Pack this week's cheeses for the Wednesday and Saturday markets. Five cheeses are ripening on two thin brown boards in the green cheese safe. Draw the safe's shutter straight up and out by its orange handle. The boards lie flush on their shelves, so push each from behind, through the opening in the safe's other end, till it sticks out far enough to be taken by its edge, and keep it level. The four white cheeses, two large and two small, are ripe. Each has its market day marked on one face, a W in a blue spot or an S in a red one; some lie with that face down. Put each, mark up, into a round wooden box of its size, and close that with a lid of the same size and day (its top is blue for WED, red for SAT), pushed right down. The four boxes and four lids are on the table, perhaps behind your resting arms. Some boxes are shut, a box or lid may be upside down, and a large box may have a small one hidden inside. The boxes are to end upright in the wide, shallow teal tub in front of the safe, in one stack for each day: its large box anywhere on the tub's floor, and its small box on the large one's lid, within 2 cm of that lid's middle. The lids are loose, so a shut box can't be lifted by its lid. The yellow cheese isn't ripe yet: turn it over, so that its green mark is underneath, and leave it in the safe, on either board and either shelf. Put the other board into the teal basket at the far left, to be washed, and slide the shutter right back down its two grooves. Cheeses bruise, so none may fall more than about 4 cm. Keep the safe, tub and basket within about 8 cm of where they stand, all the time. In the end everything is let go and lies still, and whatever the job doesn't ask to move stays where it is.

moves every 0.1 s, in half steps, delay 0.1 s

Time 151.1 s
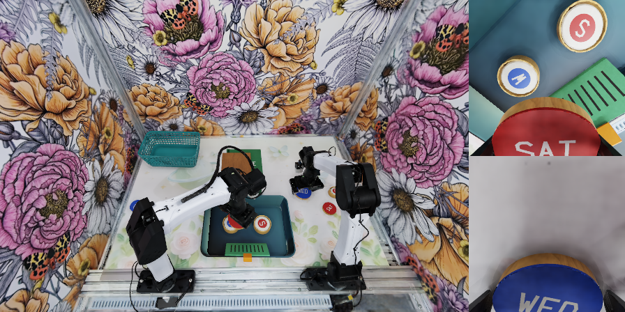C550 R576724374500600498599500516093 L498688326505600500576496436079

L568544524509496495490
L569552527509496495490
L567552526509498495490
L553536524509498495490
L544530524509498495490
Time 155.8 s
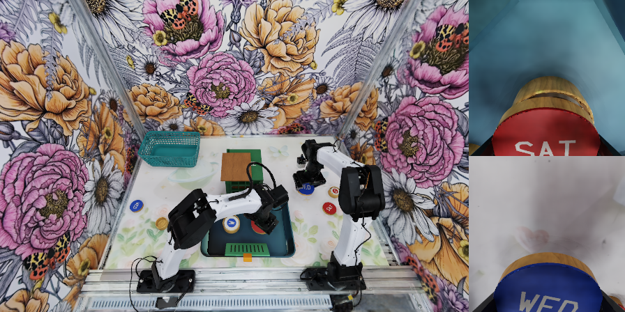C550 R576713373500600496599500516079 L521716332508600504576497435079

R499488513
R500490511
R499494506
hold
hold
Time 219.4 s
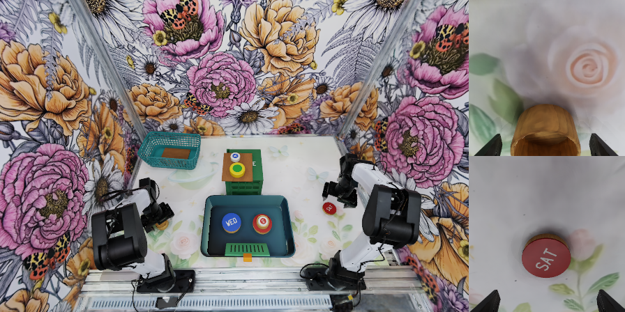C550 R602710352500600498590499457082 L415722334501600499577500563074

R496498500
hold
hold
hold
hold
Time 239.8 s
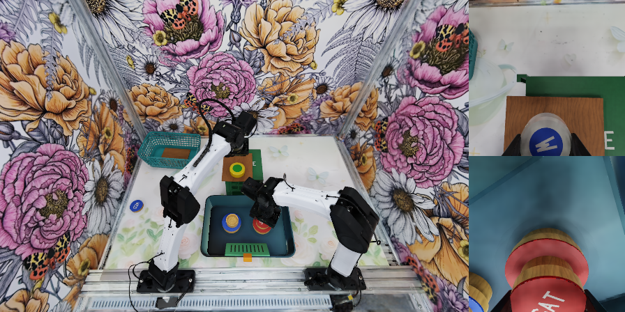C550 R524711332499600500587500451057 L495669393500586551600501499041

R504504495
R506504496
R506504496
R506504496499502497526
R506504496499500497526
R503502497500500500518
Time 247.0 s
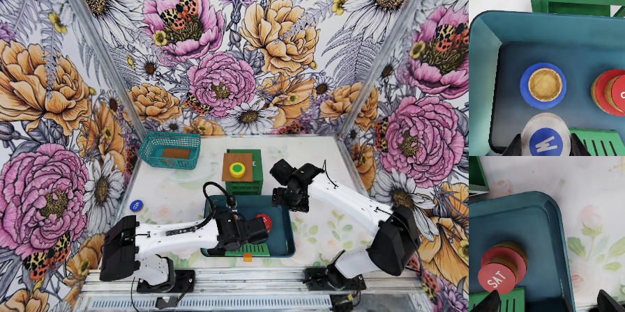C550 R545691339500599513598502480082 L492692321498585552600499505041

hold
hold
hold
hold
L500518524
L500534548
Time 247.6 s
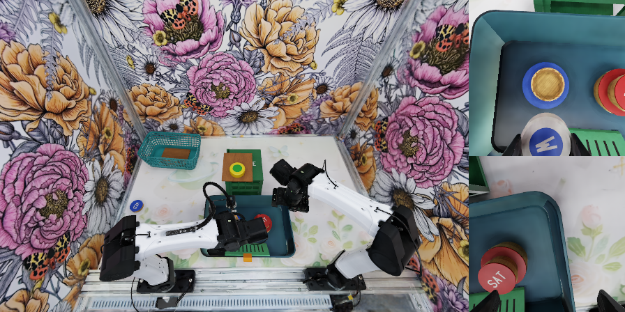C550 R545691339500599513598502480082 L491693321497585552600500505041

L501534547
L509536548496504498490
L518536543496506498490
L517540545495506498490
L517536536495506498490
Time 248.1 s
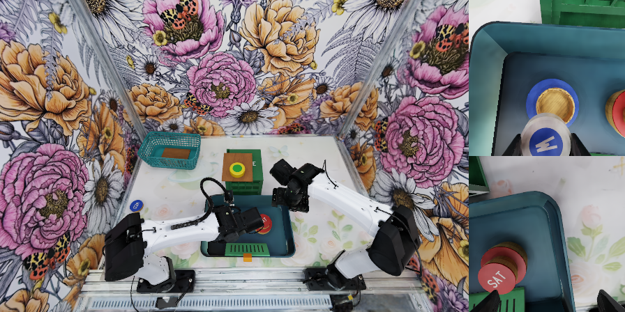C550 R545691339500599513598502480082 L489697329495585553600502507041

L518534523495508496490
L520534514496508494490
L517534510495506496490
L516532509495504496490
L514524508495504496490
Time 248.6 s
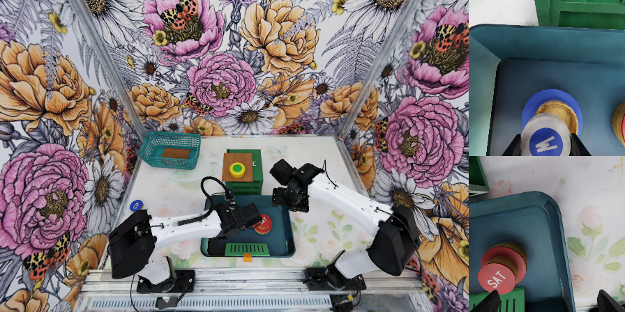C550 R545691339500599513598502480082 L489702333495585552600503506041

L513518506497504497490
L514514504
L512512503
L510518502
L510522502
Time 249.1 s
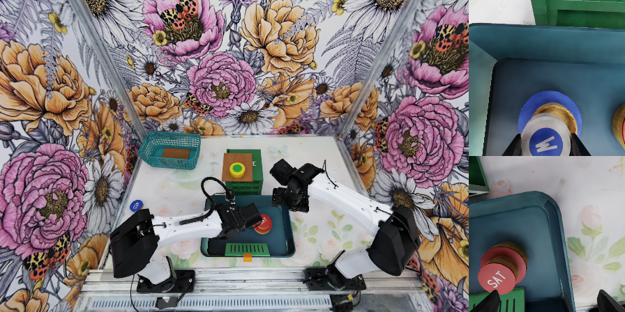C550 R545691339500599513598502480082 L489704334496585552600502505041

L508526501
L508524501
L509518504
L509512504
L508512501
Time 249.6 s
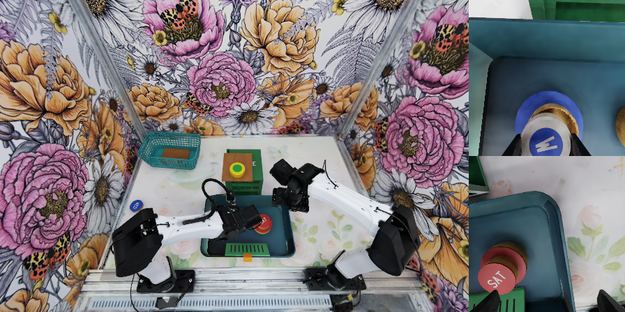C550 R545691339500599513598502480082 L490706334496585552600502504041

L506512501
L504512500
L504512500
L504510502
L502504501
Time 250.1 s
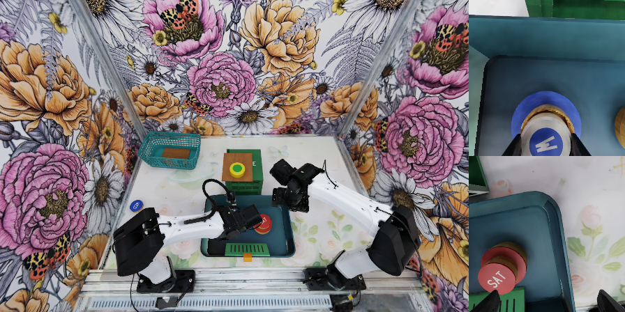C550 R545691339500599513598502480082 L490708334496586552600502504041

hold
hold
hold
hold
L500498500501498498514
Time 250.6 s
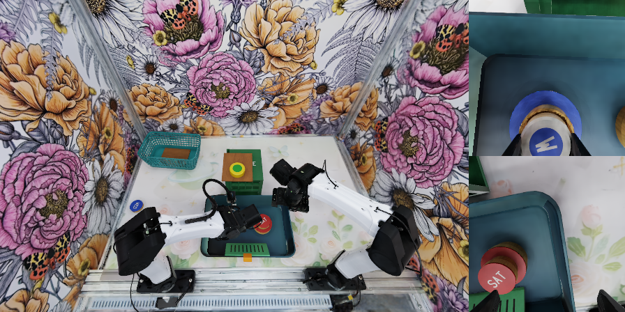C550 R545691339500599513598502480082 L491708334497586551600502504041

L500498500501498498509
L500498500501498498505
hold
hold
hold
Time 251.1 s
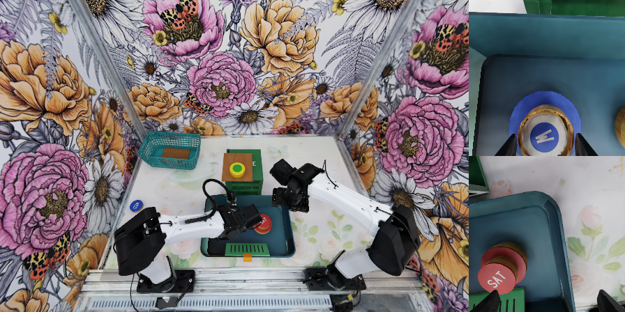C550 R545691339500599513598502480082 L491708334497586551600501504049

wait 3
L500486500
L500472500
L497442501
L498414504
R482490511504496500506 L472422509497498497500
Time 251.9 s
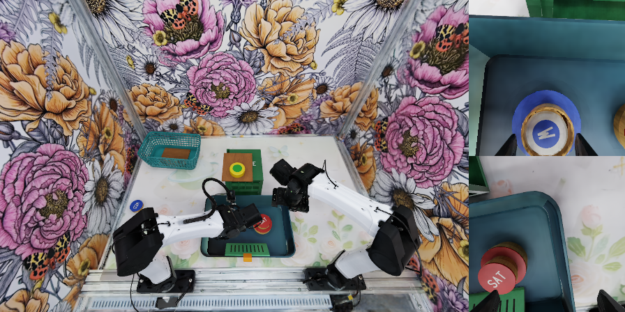C550 R545691339500599513598502480082 L491705334497586551600501504049

R466480522509490500506 L435448512492494499500
R454470534513488499500 L410476510485492504500
R439458543519484502500 L405498505480496504500
R435454547522482501500 L410510501479498503500
R431452550522480499500 L411516502479500502500
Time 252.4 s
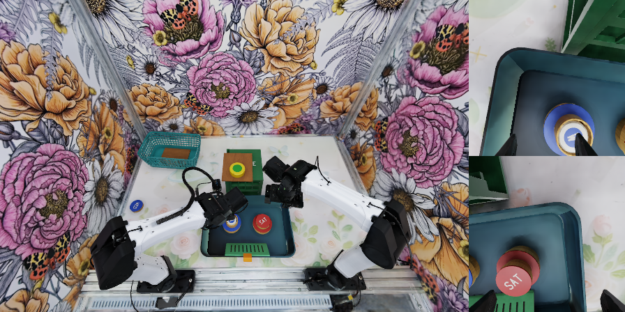C550 R538688343500598517599503486088 L478696338496588548599497514049

R451464539518484499500 L442512498484504501500
R451464539518484499500 L445510499485506500500
R449460540519482498500 L440512501485506500500
R432452548521478498500 L423514505484502497500
R449462536516482499500 L446508502487504499500
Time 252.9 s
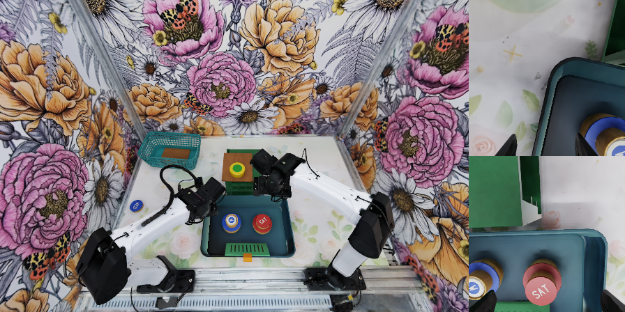C550 R527682351497596528600504497088 L461698341494592539598498522049

R454464534517484497500 L451508502488506497511
R450462537519482498500 L446510504486506496511
R435454545521480497500 L426514508485502495506
R449462536519482498500 L449508505488506497500
R451464535517482497500 L454508503488510497511
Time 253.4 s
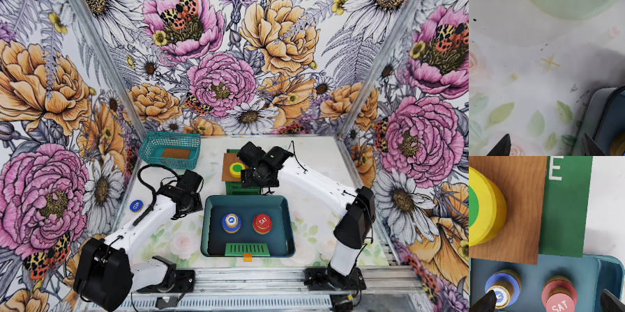C550 R515676359494593537600504508088 L446700343492594532595497530059

R449462536519482498500 L449512505486508496511
R433452546521480498500 L430514510485502495506
R448464533516482499500 L448512507486506496500
R459470527514484498500 L453508512487508494512
R468474523513486495500 L448504518490508493512
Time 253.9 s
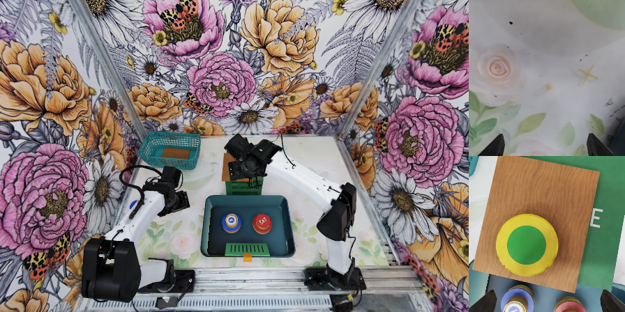C550 R504670366489589544598503518088 L433703344493597524594498535073

R459468527514486498500 L431504526488502492506
R466474522512488497500 L452502520492506494500
R482484511508492497500 L453500521492508494500
R494492504505496498500 L447502520492506494500
R495490502 L429504525490502493500
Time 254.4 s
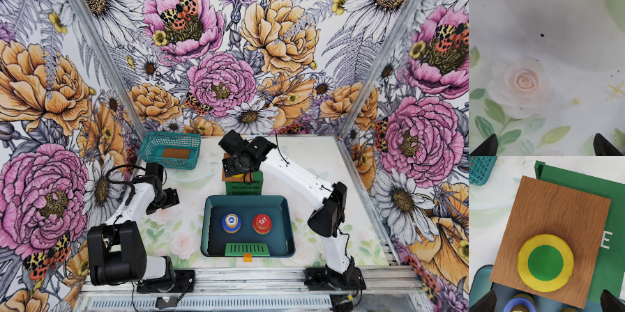C550 R499667369488587548597500524088 L420705347494598517592498539082

R495490502 L447504520492502494500
R493490501 L448504518492504494500
R495490502 L443504518490504493500
R495492502 L428506522488500492500
R497492503 L446506517490502493500
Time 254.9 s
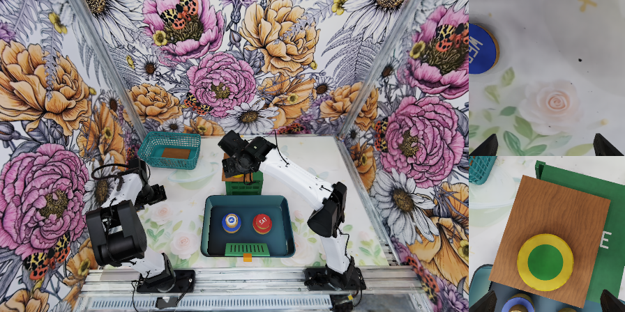C550 R499667369488587549597499525088 L405707350495599511590499544082

R496492505 L447506515490502493500
R497492503 L449506512488502492500
R497494503 L441506515488500492500
L449508512491500491500
L472506505493504492500
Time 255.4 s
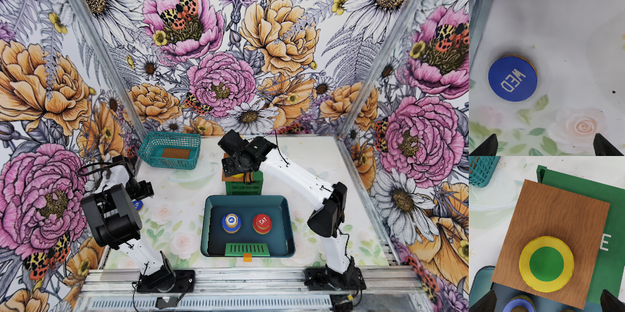C550 R499666370488586550597500525088 L391708354496600505587500549082

L479504503493504492500
L483504503493504492500
L480504506494502495500
L483506503494502495500
L486504502494502493500
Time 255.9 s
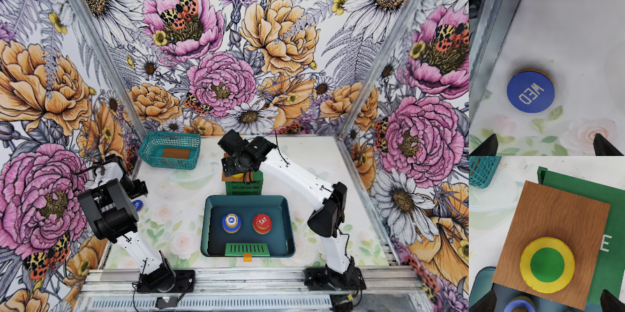C550 R499666370487586550597500525088 L385709355498600503587501550082

L485504504494504493500
L485504504494502493500
L488506503494502493500
L493506501494504495500
L498504499495504496500
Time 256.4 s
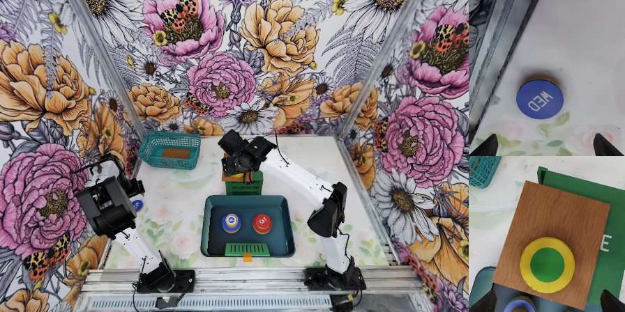C550 R499666370487586550597500525088 L382709356499600501586501551082

L503502499495504496500
L503502499497504497500
L503502499497504497500
R501518507 L496524498497504497500
R501532513 L493542497497504497500
R500532515 L492546499
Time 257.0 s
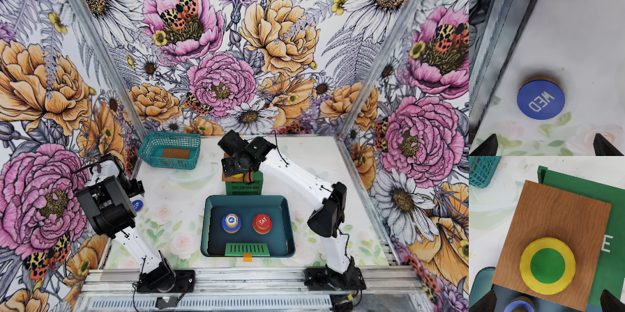C550 R499668370488586550597499525088 L382711356500600499586501551082

R496520518 L494548499
R495510520 L496544500
R498514519 L495540502
R501514516 L496536500
R500512515 L497532501
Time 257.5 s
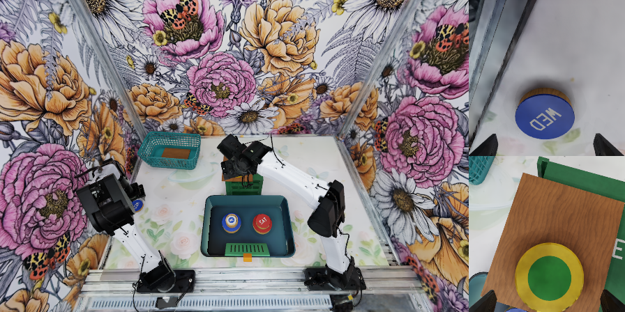C550 R498673372488586550597499526088 L380718355500600498587500550082

R498512514 L500530500
R498514514 L502530501
R499520513 L502530501
R501526513 L502532501
R500524511 L503524499
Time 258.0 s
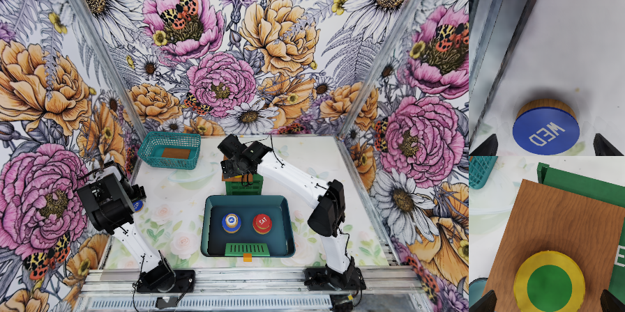C550 R497674373487585551597499525088 L380721356500600499587501550082

R500518509 L503520499
R499516506 L503514499
R500518504 L503512499
R500518504 L503512497
R500518504 L503512497
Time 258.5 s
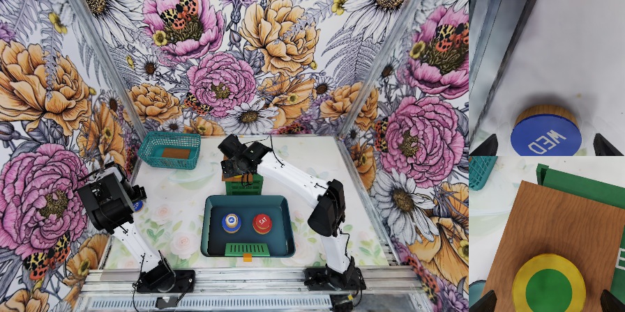C550 R497675374487585552597500525088 L380722356500600499587501550082

R500516504 L503512497
R499514502 L503508497
R498510499
R498506499
hold
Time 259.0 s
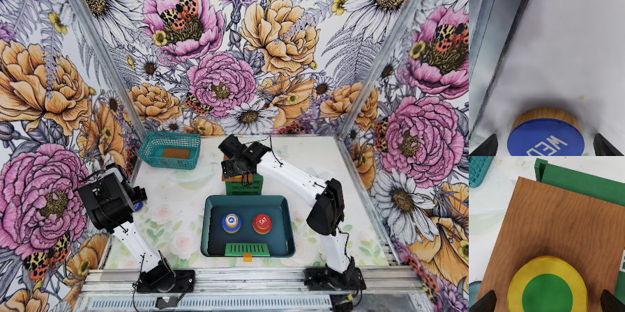C550 R497676375487586550597500526088 L380724355500600499587500550082

hold
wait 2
R500500500501500498467 L500500500501500498467
R500500500501500498467 L500498500500500500467
R500500500501500498483 L500498500500500500484
R500498500500500500492 L502500501500500500493
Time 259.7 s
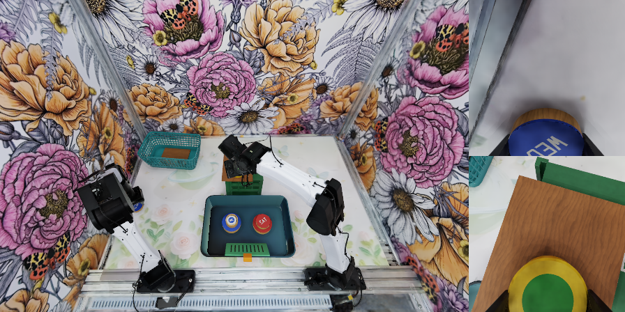C550 R497677375487586550597500526063 L380724355500600499587500550057

R502498501500500500492 L502498501500500500493
R500498500500500500492 L502500501500500500493
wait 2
R500486500 L502486501
R500472500 L502472501
R508446497 L504442500
R516422494 L505412502
R544426485 L529406498504498502490
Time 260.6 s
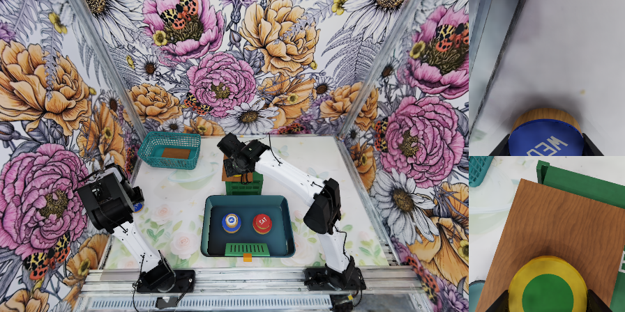C550 R497675375488586549597499526063 L381724354502600497587500550057

R572446476 L555412490506496501490
R596468467 L579428481504494500490
R573456474 L566456481502494496490
R563438478508498510490 L566468480500492496490
R558440478510496511490 L571472479502490496490
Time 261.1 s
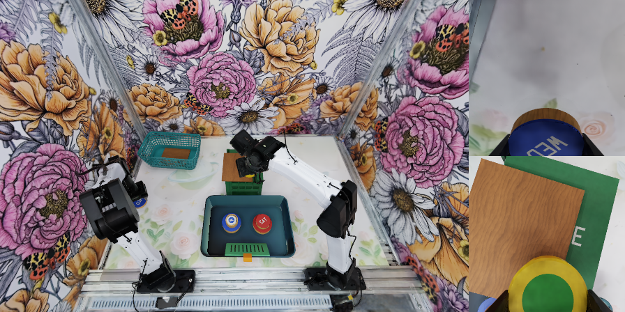C550 R510671371492588546597496525063 L390710353501600500587499549057

R573452470508496510490 L584466474502488496490
R560454479508498510490 L569464483503490499490
R559452481510498511490 L566464486504490500490
R559454481510498511490 L570468481503488499490
R573462474508496510490 L582468474502488496490
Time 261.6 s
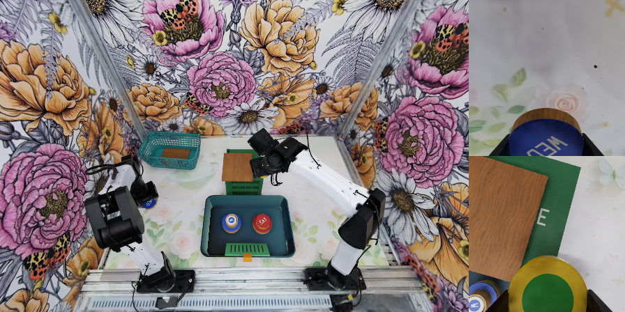C550 R523667367491588546597496525063 L404707350503600500586498551057

R559460481508498510490 L566470480503488497490
R545482483510496511490 L565470479503486497490
R536508483508496510490 L570472477503486499490
R542534480507496508490 L582470474501488498490
R530516492509496509490 L565472477501488498490
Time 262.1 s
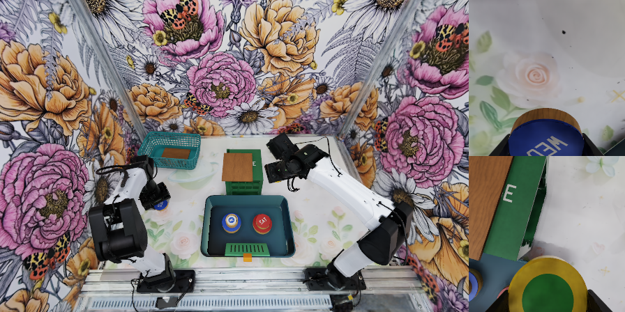C550 R536670362491589545597497525063 L419703347504600502585495553057

R515502500514496513490 L562476475501486498490
R501498507516496514490 L567478473501484498490
R503512503514498513490 L581478471501486498490
R501504503512498512490 L564478476503488499490
R497488507512498512490 L559482476501484498490
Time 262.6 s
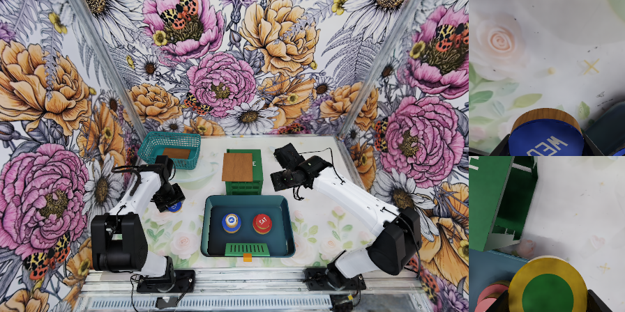C550 R541679361491589545596496526063 L433700344506600503584494554057

R491470509514498513490 L564486474501484498490
R492466507515500511490 L579486470501484498490
R494468504513500510490 L562486475501486498490
R497470501511500509490 L558488478503482499490
R497470501511500509490 L563490478503482499490
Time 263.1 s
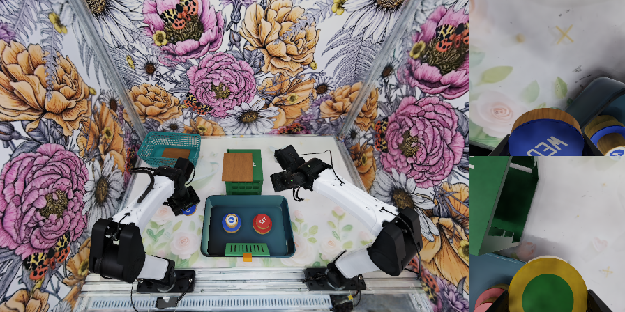C550 R541681361490588545596497526063 L448698340507600504583492555057

R497474501509500509490 L578492474503484497490
R497484501505500504490 L558490483505486498490
L557490486505482498490
R498504499 L562490489507482499490
R498504499 L579490485507484499490
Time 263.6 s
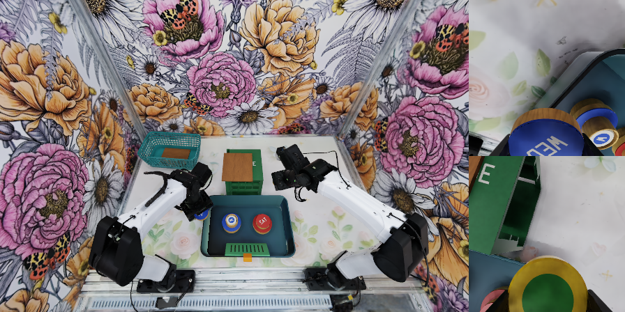C550 R541677361487586550596500527063 L462698334509600503580492559057

R498504499 L562490495507484499490
L561490501509482500490
L564488505510482498490
L569488503510484498490
L562488504510486498490
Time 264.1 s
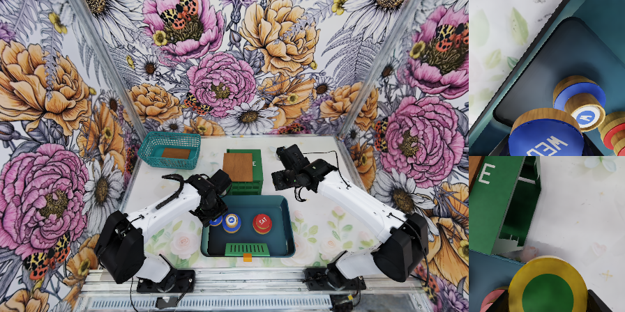C550 R541677361486586550596500527063 L477698330509600503578491562057

L542488510509486500490
L533488509509488500490
L531488510509488500490
L529488509509490500490
L526490510507492499490
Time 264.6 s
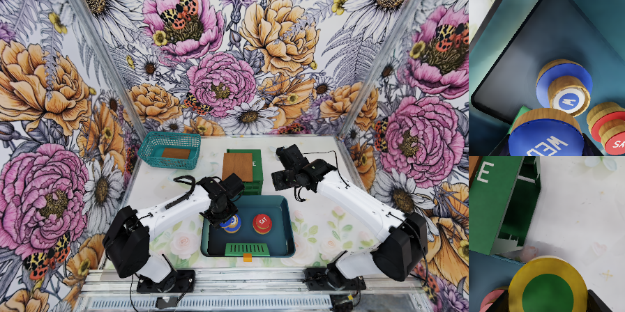C550 R541677361487586549596499527063 L485698328510599505576489564057

L524490511507492499490
L522490510507494499490
L525488509509494500490
L525488509509494500490
L519488511508494501490
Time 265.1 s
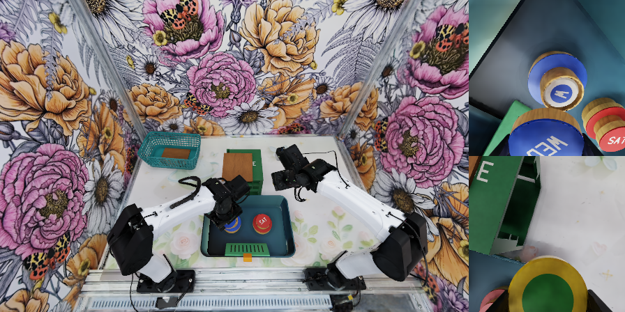C550 R541677361487586549596499527063 L488699327510599505575489566057

L512488512506494501490
L505488513506496501490
L503490512506496501490
L502490510506496501490
L502490510506496501490
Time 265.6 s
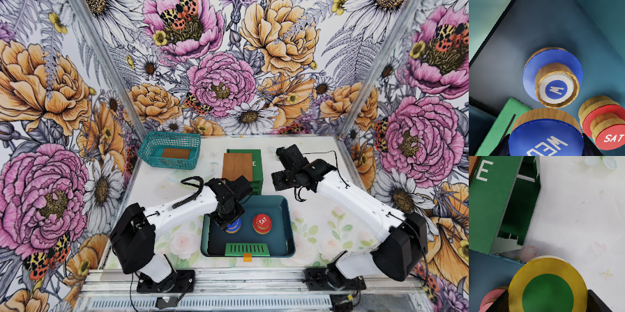C550 R541678361487586549596499527063 L490698327510599506574488566057

L502490510506498501490
L501494507
L501496503
hold
hold
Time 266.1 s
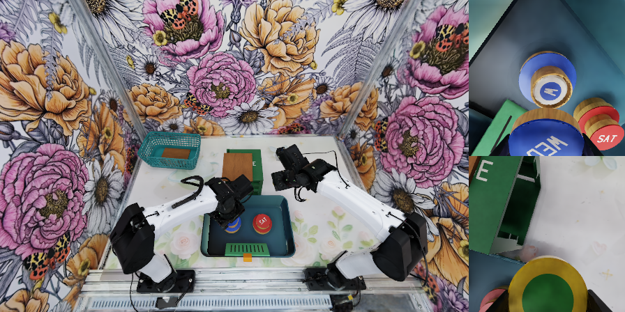C550 R541678361487586549596499527063 L491697329510599509573487567057

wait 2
L496518505
L493532510
L492538512
L489544510
L491540511
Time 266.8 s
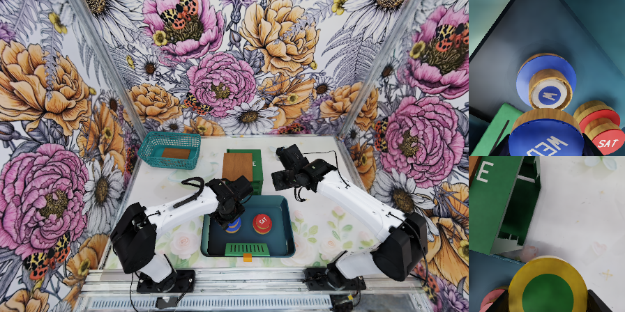C550 R541677361487586549596499526063 L491700330510599509573486567057

L491536511
L493532510
L492528507
L496528505
L497530503
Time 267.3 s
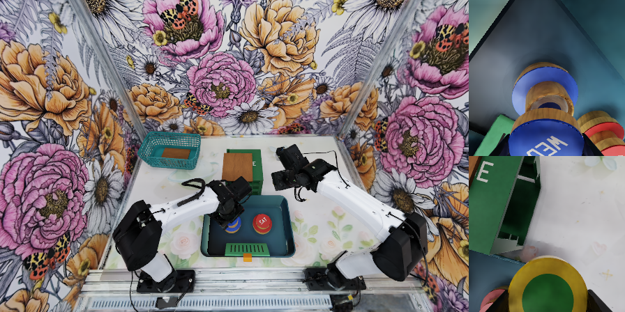C550 R541677361487586549596499526063 L490704331510599510573486567057

L497532503
L495528502
L493522501
L492518499
L490516498
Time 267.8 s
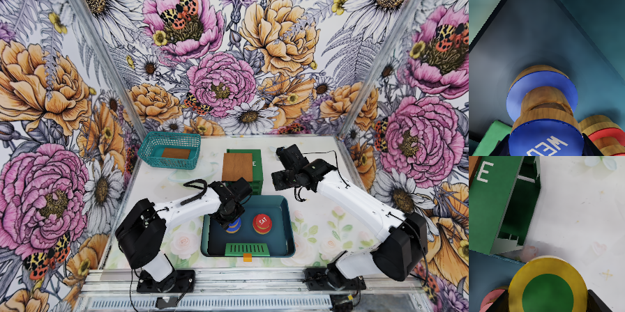C550 R541677361487586549596500526063 L491706332511599510573485567057

L490516498
L490514498
L493512497
L497508497
L501504498
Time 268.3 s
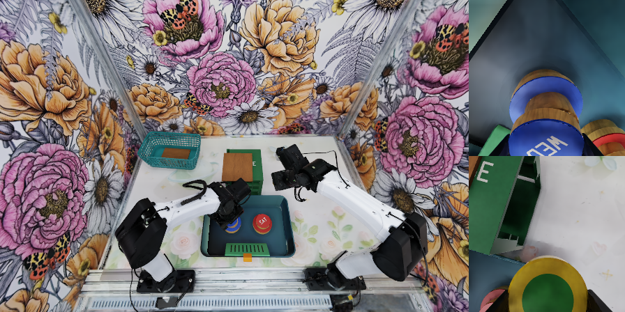C550 R541677361487586549596500526063 L490708332510599510573486567057

hold
hold
L505500502
L510500507
L511500509
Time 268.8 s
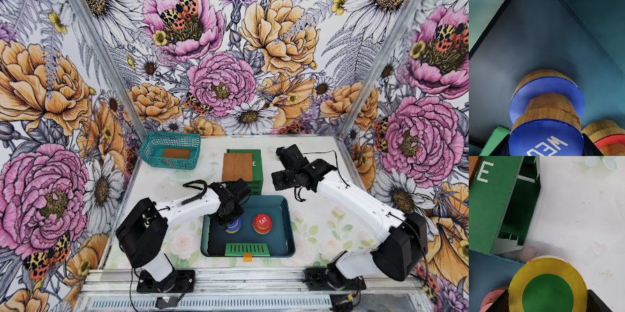C550 R541677361487586549596500526063 L490708332510599509574487566057

L514498513
L512500512
L511504509
L507506508
L505506504
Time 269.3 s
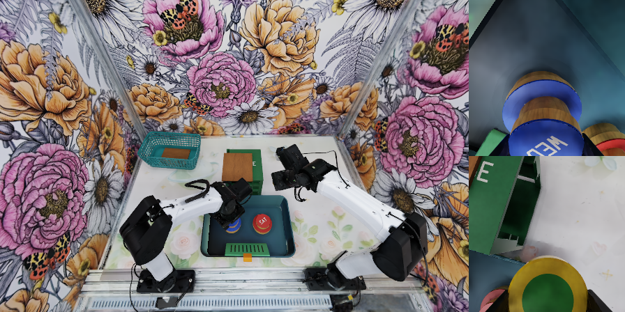C550 R541677361487586549596500526063 L491710333510599508574487566057

L504504502497500503490
L500506500491498509490
L499506497484500515490
L497508497483500519490
L495508496486498516490
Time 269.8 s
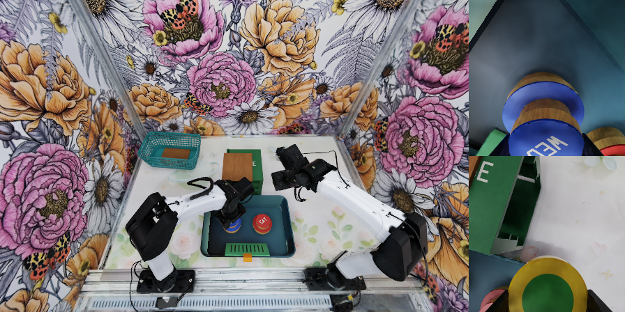C550 R541677361487586549596500526063 L491711333505600504574494567057

L495506496491498509490
L497504497
L497504497
L497504497
L497504497
L497504497
L497504497
